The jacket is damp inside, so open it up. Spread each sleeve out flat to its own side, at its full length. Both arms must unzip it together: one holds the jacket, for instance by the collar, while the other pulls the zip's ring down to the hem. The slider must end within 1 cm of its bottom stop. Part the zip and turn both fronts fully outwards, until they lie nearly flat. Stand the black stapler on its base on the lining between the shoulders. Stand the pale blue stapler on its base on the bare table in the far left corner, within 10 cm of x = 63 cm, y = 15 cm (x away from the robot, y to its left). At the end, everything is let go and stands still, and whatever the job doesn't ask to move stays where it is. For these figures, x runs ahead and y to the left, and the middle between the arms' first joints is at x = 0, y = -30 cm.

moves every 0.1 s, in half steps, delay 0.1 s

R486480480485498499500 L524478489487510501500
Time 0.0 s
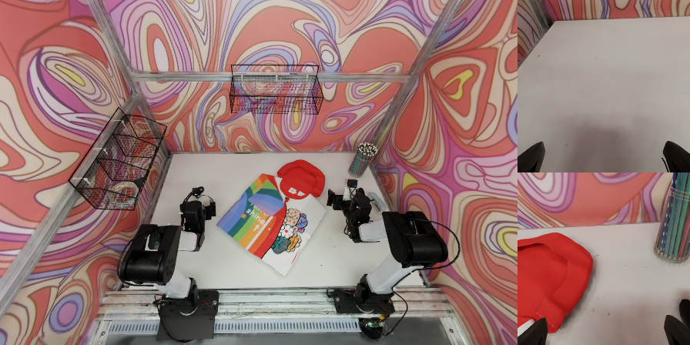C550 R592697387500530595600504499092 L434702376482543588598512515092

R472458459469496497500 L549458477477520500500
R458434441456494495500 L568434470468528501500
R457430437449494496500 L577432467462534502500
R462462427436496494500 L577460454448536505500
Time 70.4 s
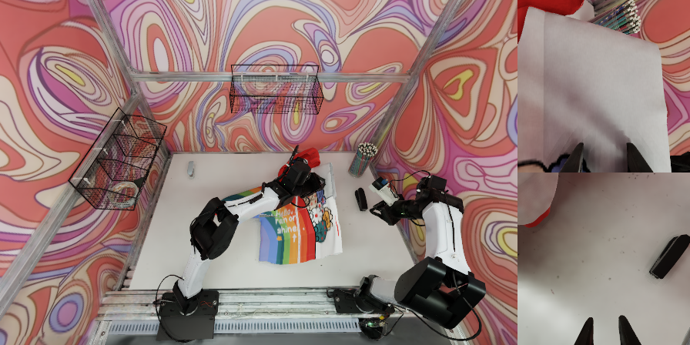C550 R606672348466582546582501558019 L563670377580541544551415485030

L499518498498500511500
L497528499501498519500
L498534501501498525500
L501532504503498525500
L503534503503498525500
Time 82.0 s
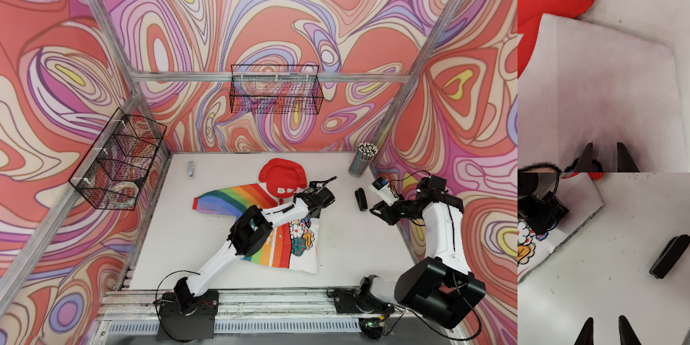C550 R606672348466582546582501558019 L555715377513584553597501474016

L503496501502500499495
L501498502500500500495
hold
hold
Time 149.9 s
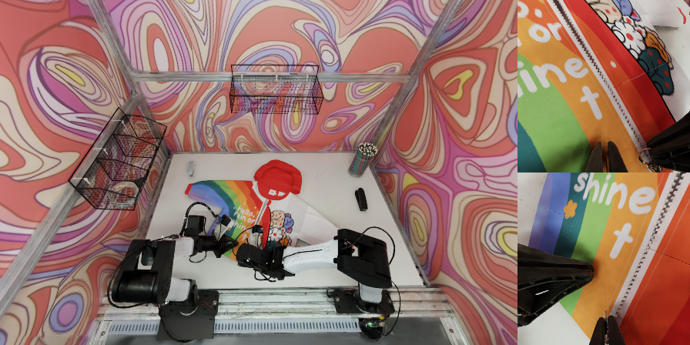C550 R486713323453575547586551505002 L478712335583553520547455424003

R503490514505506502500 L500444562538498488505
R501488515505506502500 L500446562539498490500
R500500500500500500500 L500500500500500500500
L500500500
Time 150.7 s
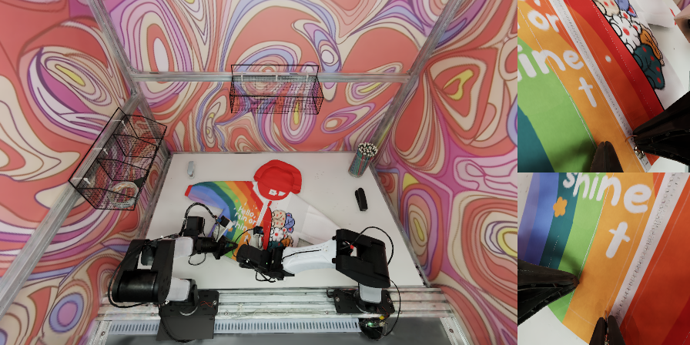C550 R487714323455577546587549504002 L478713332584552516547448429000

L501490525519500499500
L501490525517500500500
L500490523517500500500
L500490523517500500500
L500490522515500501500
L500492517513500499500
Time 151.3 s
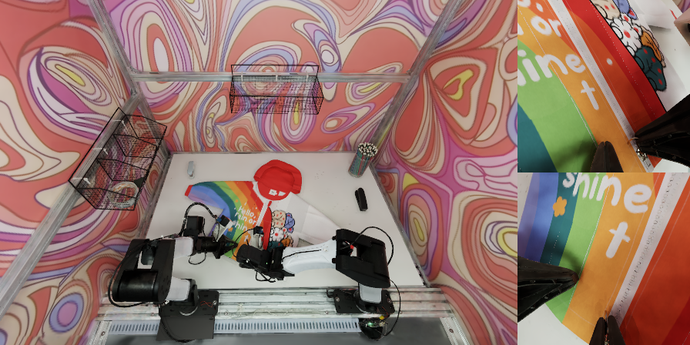C550 R487714323455577546587549504002 L478712333584552518547450427000

L500494511509500501500
L500496506
hold
hold
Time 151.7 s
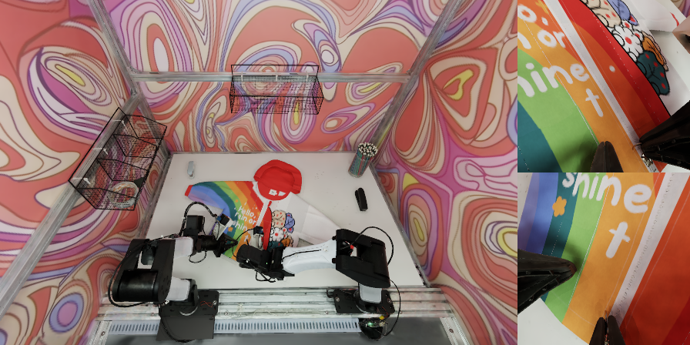C550 R487714323455577546587549504002 L478712335584551520547453425000

hold
hold
R500496500 L500484500
R500494500 L498472501
R500492500 L500466500
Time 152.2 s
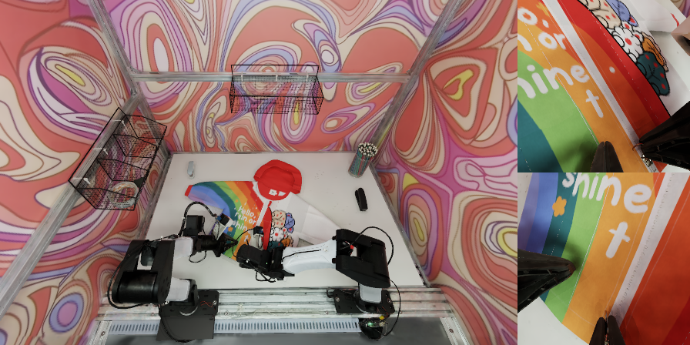C550 R487714323455577546587549504002 L478711335584551521547454425000

R500490500 L499470503
R498486501 L500478504503506507514
R498482501 L500482506510510515507
R498480501501506502500 L498486507520516525500
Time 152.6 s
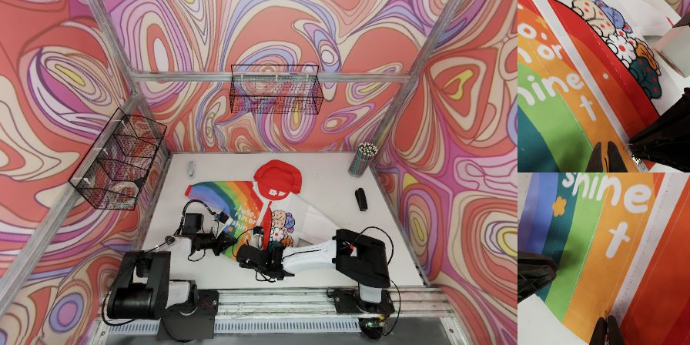C550 R487714323455577546587549504002 L477707335583552521547456424007

R498480501503514503500 L500488506527520531500
R497480503504520505500 L498494507528522534508
R497482503504524505500 L497496508531524536508
R494482507505526507500 L495498508531524536510
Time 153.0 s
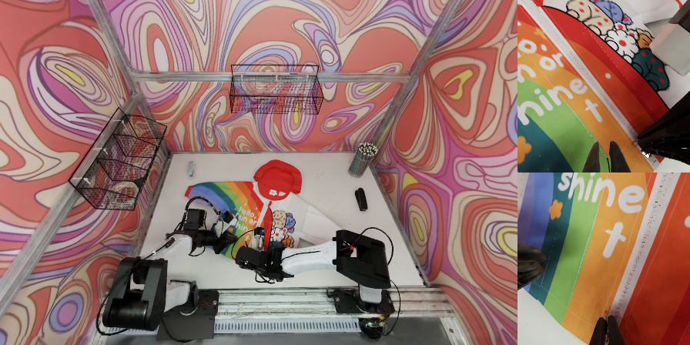C550 R488714322459577548588547500002 L478705336578559520544472415010

R491482510505528509500 L493496511531524536505
R487482511505522509500 L493494511533524537508
R487484511505516509500 L494494513533522537505
R487482511505512509500 L493494511525516527500
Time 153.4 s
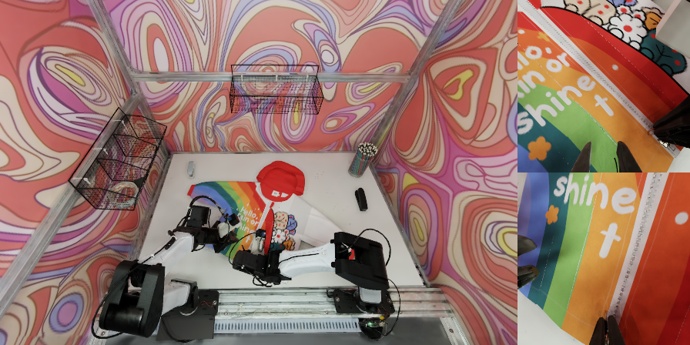C550 R488714322464577552588546493002 L478704337570568521536492407021

R487482511505510509500 L495494508515510518500
R486482509504508509500 L495494508508504510500
R485482510504506509500 L498492507504502505500
R484484508504504509500 L501490508
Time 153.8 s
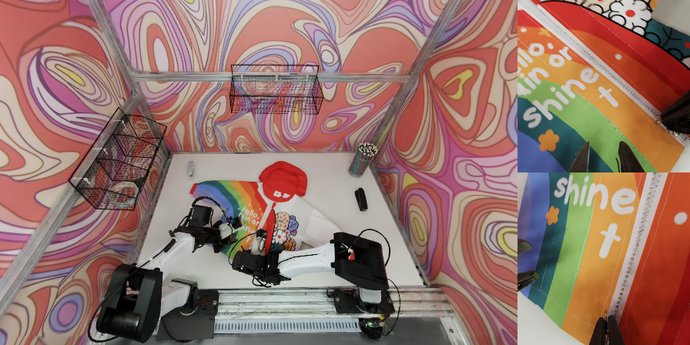C550 R489714322465577554588547491002 L477705337565573523532502405022

R486486508503504507500 L501488508
R489488506502502506500 L502490506
R491492504 L501494502
R494494502
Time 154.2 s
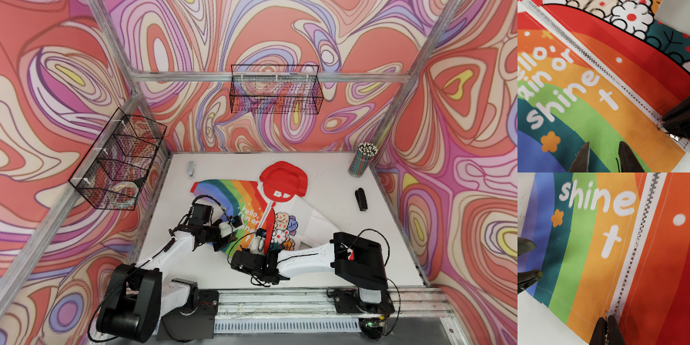C550 R487713323465576555587548489002 L477704338564573524531503405022

R496496501
R496498500
R496498501
hold
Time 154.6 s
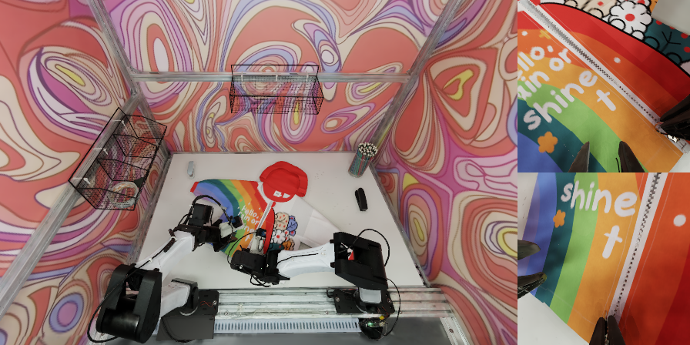C550 R487712323464575555586549490002 L477704338564573523531503405022

hold
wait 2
L514514492498500501500
L526526484494500502500
L531534480492500501500
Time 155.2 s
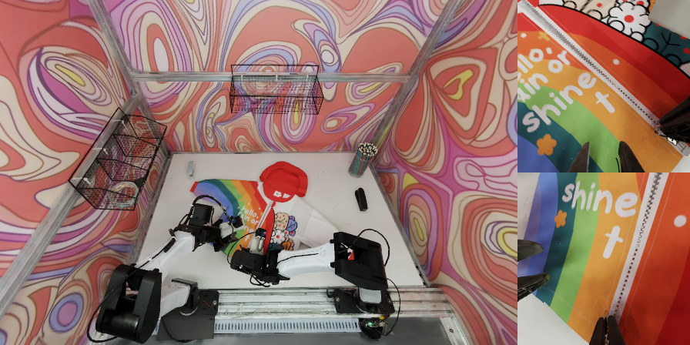C550 R487712323464575555586550490002 L479703338564573523530504405022

L522542479490496502500
L508536488490492502500
L502536493492492501500
L499534496494492500500
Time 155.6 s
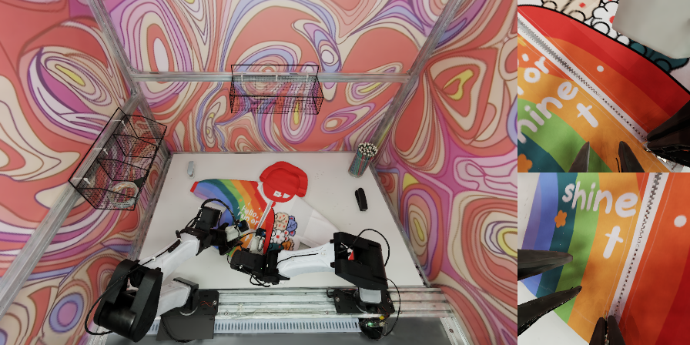C550 R487712323464575555586550490002 L483706335564574520528502404022

L499538492494494500500
L499538492494496502500
L498536494
L498536494
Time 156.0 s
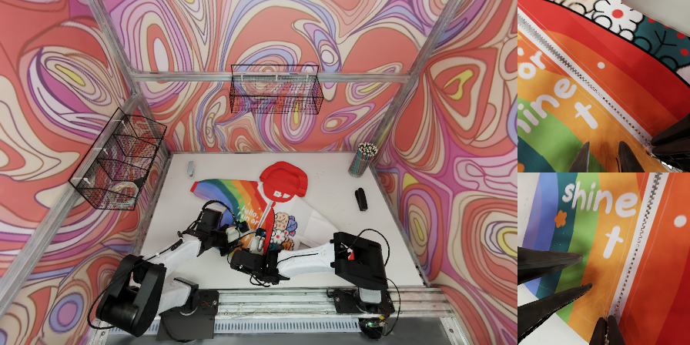C550 R487712323464575555586550490002 L483709335564574520529501404022

L498534494
L497528493
L497522493
L497518493
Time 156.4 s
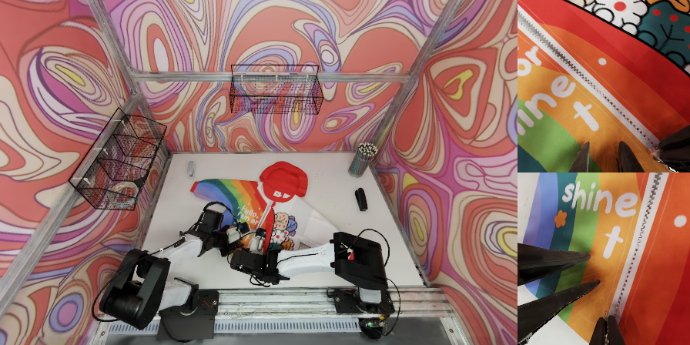C550 R487712323464575555586550490002 L483712336564574521529501404022

L496520491
L496520489
L496516491
L498508494
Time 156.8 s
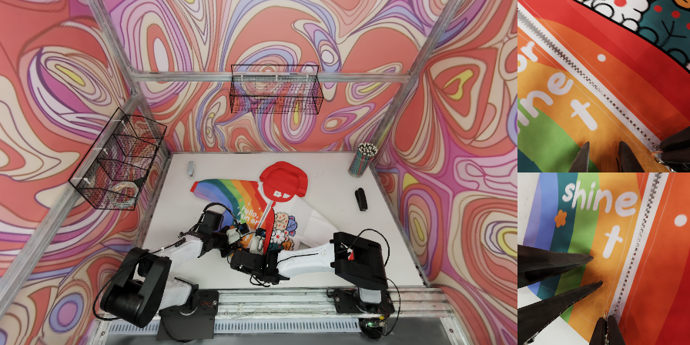C550 R487712323463575555586550490002 L483713335563575520530501405022

L497506497
L497506497
L497506497
L497504497
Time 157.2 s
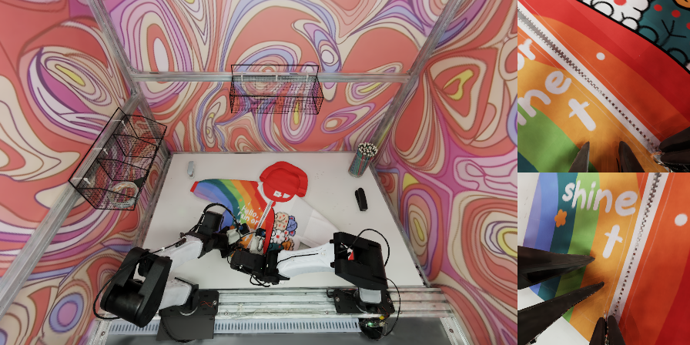C550 R487712323463575555586550490002 L483714335564574520530500405022

L497504497
L497504497
L497504497
L497504497
L497504497
L497504497
L499502498
L501500502
L501500502498500501495
L501500502498500501495
L499500503501500502495
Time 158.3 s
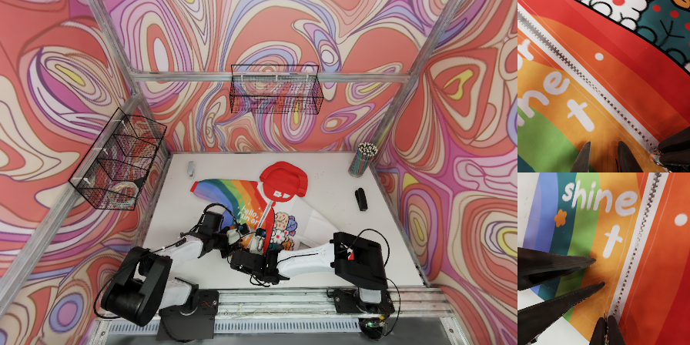C550 R487712323464575555586550490002 L483714335564574520530499405019

L500498504501498502495
L498498505501498502495
L498498507503498501495
L498498507503498501495
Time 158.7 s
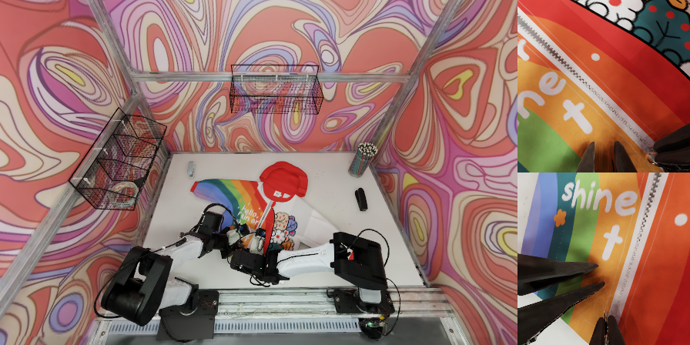C550 R487712323464575555586549490002 L483714334565574519530498405014

L498498507503498501495
L498498507503498501495
L498500507503498503508
L498500505
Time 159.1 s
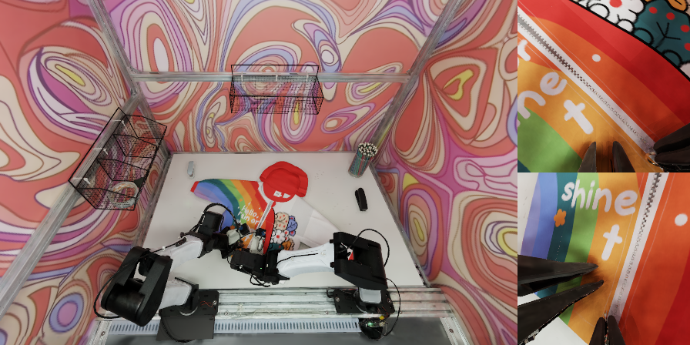C550 R487712323464575555586549490002 L484713334565574519530498405012

L498500505
L498500505
L498500505
L498500505
L498500505
L498500505
L498500505
L498500505
L498500505
L498500505
L498500505
L498500505501500502506
L498500505
L498500505
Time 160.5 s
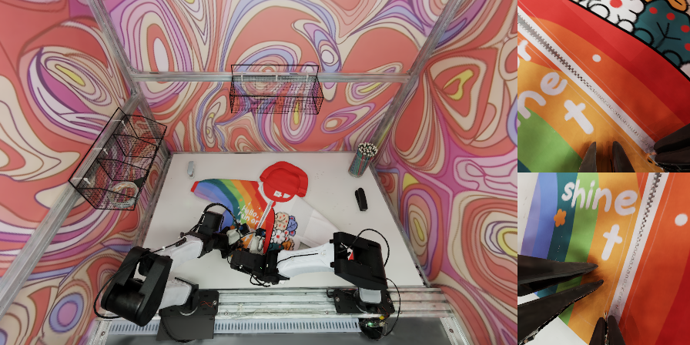C550 R487712323464575555586549490002 L484713334565574519530498405012

L498500505
L498500505
R499498498 L500500506
R499498496 L502500510
L502500512
R499498496 L503500514
R498498494 L504500516
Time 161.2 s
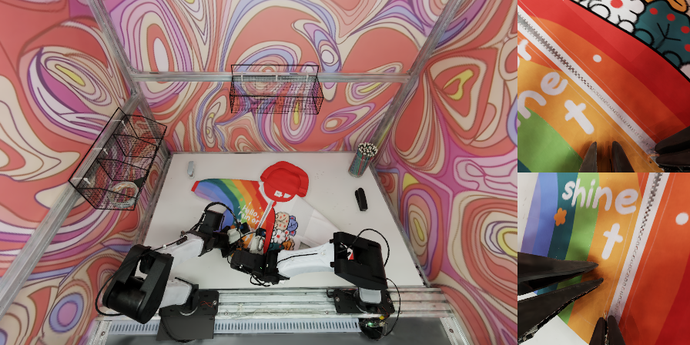C550 R487712324464575555586549490002 L484713335565574518530497405011

R497498493 L504500516503498503506
R497500493 L502498510503498503506
R498500494 L501498508
R498500494 L501496508
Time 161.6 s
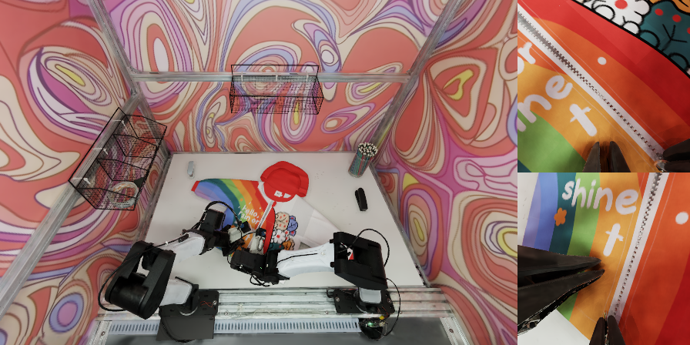C550 R487712323464575555586549489002 L484714336565574518530498405007

R498498494 L499496509
R498498494 L498498507
R496498495 L498496507
R496498495 L498496507
R499498496 L498496507
R499498498 L500498506
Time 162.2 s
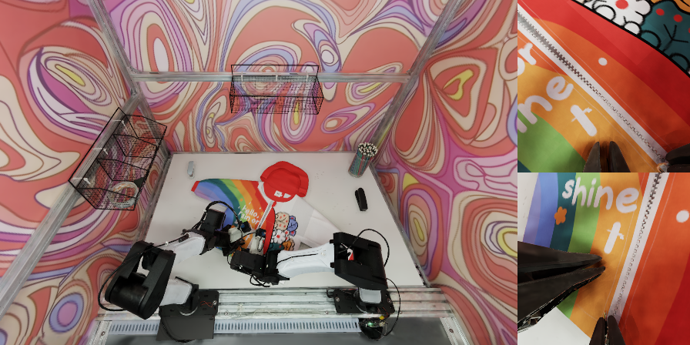C550 R487712323464575555586549490002 L485714336564574519530498405007

L500498504
L500496504
L500496504
L500498504
L500498504
L500498504
L500498504
L500498504
L500498504
L500498504
L503496507
L505496513
L508496516
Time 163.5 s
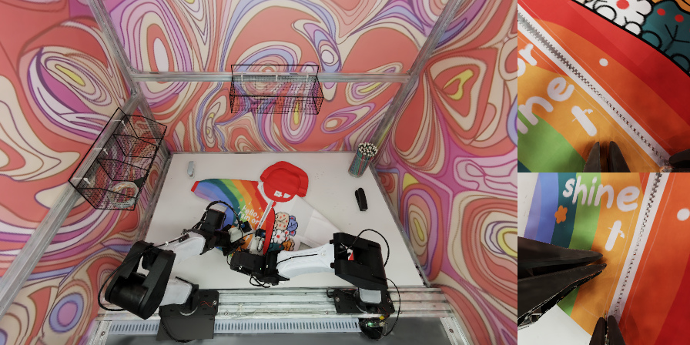C550 R487712323464575555586549490002 L485714337564575519530498405007

L512496519
L512496519
R503502501 L513494517
R503504501 L515494516
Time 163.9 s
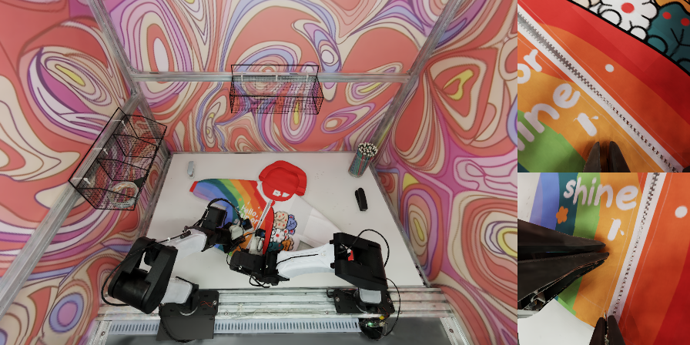C550 R486712323463574556586550490002 L485713339563575519531499405007

R502504499 L515494518
R501506497 L514494514
R500506496 L512494510
R499506492 L511494507
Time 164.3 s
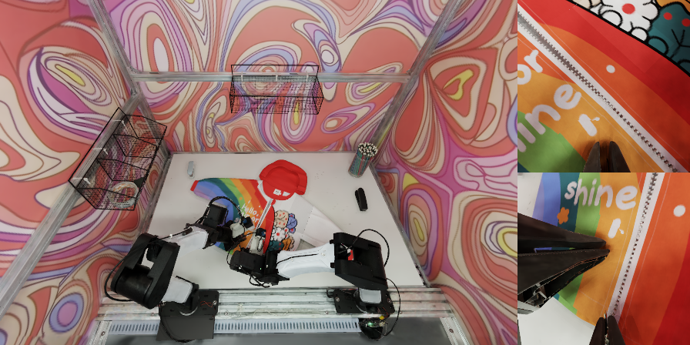C550 R487711324464574557586550489002 L486713341562576519531498405007

R500506494 L511494507
R500506494 L511494507
R500506494 L509494507
R500506494 L509496507
R500504494 L507496506
R497504493 L507494506
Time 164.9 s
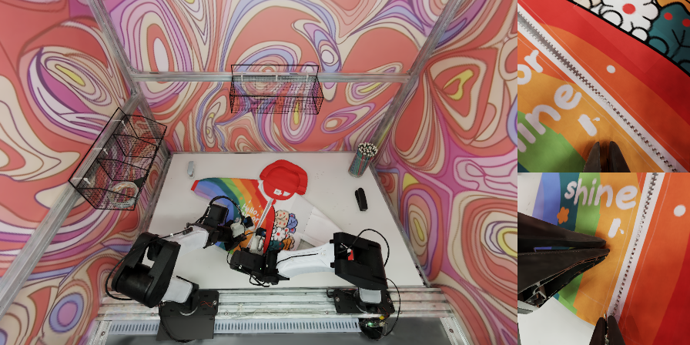C550 R487711324465574557586550489002 L486713341563576519531498405007

R497504493 L504496505
R497504493 L506496504
R497504493 L506496504
R498504494 L506496504
R498504494 L504496505
R498504494 L504496505
R498504494 L504496505
R498504494 L504496505
R498504494 L504496505
R498502494 L507494508
R498502494 L509494512
R498502494 L511494517
R498502494 L510494522
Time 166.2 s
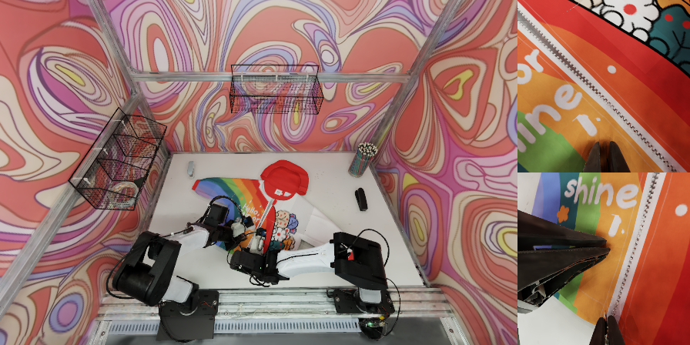C550 R487712324465574557586549489002 L487713341563575518530498405007

R496502495 L508492521502500495500
R496500495 L504490518502500493500
R504498511504504500500 L504482509499500485500
R504498509 L504478509495500481500
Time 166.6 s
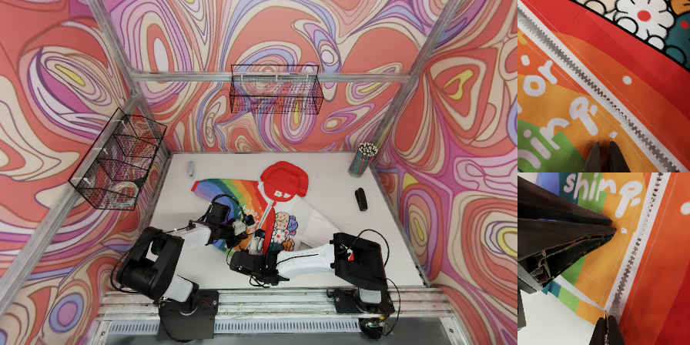C550 R486712322463575554586549490002 L487714343563576518530498405007

R504498509 L502476510493502477500
R504498509 L502472510495502474500
R504498509 L504474509497502480500
R505498509 L505476509501502485500
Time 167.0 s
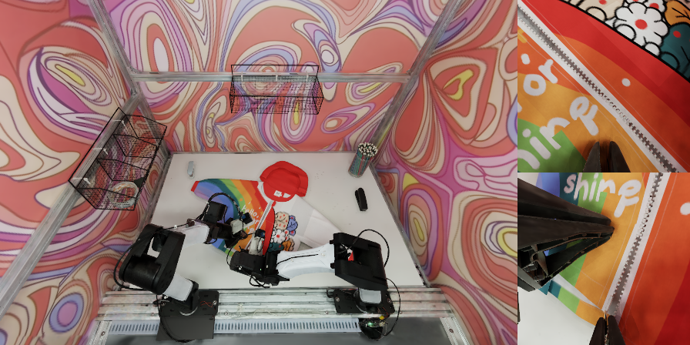C550 R486712322463575554586550490002 L487714343568572515531490405007

R507500508 L507476508504502488500
R507500506 L507476508505502490500
R505498507 L507476508505504490500
R505498507 L507476508505504490500
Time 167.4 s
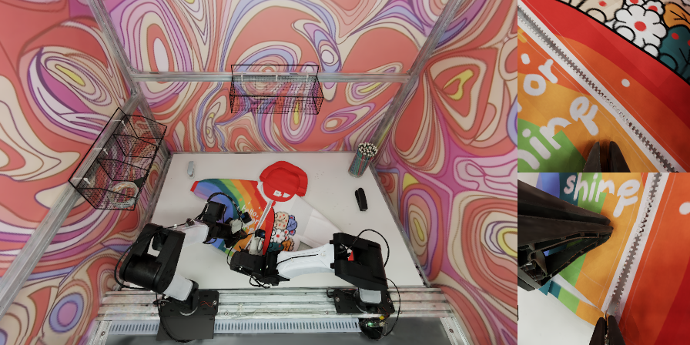C550 R486712322462575555586550490002 L487713343569571515531489406007

R504500505 L507478506505504490500
R503500503 L505484502503502492500
L504488500504502494500
L504490500
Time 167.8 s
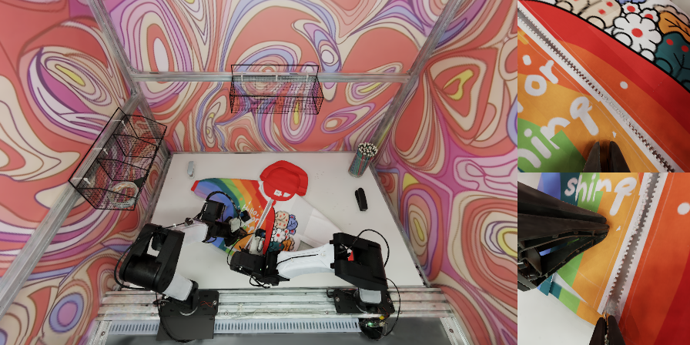C550 R486712323463574556586550490002 L487712344571569515531488406007

L503492501
L503494501
hold
hold
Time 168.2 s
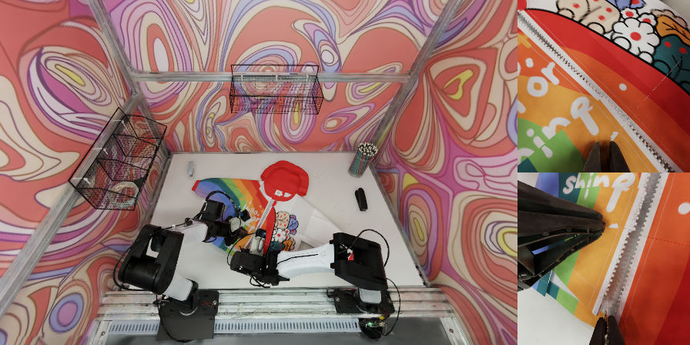C550 R487712323464575556586549490002 L487711344572567515530489405007

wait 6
L499504498
hold
L495498498496500495505
L491494499491500488500
L487488501488500481500
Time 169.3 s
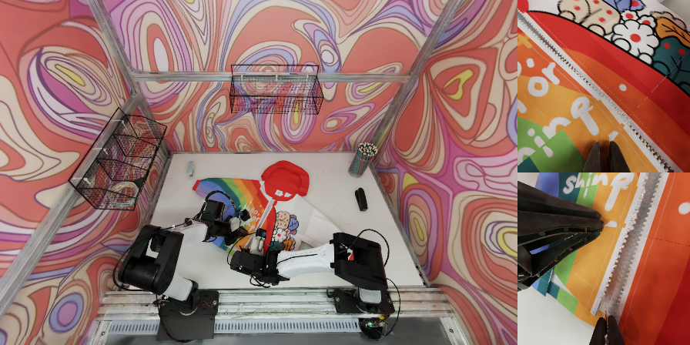C550 R487712323464575556586549489002 L487710345574566515530489405007

R498498501 L485488501486500480500
L485490499483500479500
R500500500500498500500 L487494499481500479500
L487492499480500480500
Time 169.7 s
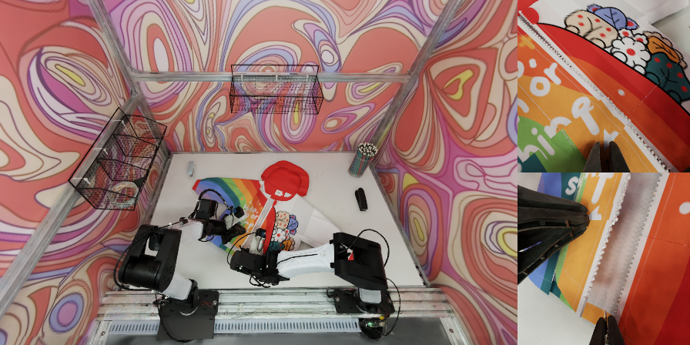C550 R486712323463574556586550489002 L485707346581557514529482406007

R503502501 L487492499480500480500
R504500500 L485492499480500482500
R508498499 L484494497480500482500
R514492497502498499500 L481498496482500486500
